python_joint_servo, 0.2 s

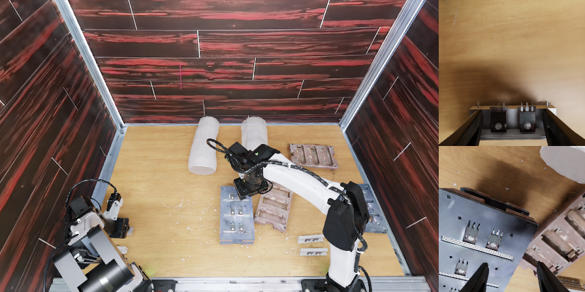R joints 45 110 99 -73 4 23, 286 -42 134, 12 1 -99, 35 -93 3, 51. L joints 43 77 34 -34 14 44, 202 435 24, 33 -2 -94, -6 -100 1, 61. Camera -111 57 890, 63 0 -78, 0 -100 -1
right.servo_j([0.781, 1.926, 1.729, -1.271, 0.072, 0.405])
right.gripper.move(0.051)
left.servo_j([0.745, 1.339, 0.596, -0.586, 0.241, 0.764])
left.gripper.move(0.061)

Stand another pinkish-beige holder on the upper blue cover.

right.servo_j([0.614, 1.743, 1.506, -1.101, -0.048, -0.248])
left.gripper.move(0.062)
